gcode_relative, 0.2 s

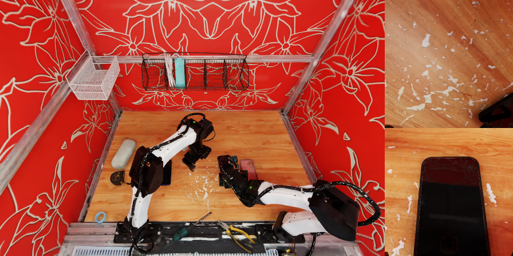R 257 -119 50, 75 8 -66, 11 -99 1, 92. L 281 42 114, -10 -11 -99, 73 -68 0, 88. Camera -135 69 879, 64 0 -77, 0 -100 0

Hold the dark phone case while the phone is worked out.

T1 G91 G1 X0.0 Y0.2 Z0.4 A0.1 B-0.2 C0.1 S93.1
T2 G91 G1 X0.7 Y-0.5 Z-0.4 A0.0 B0.0 C0.0 S88.0
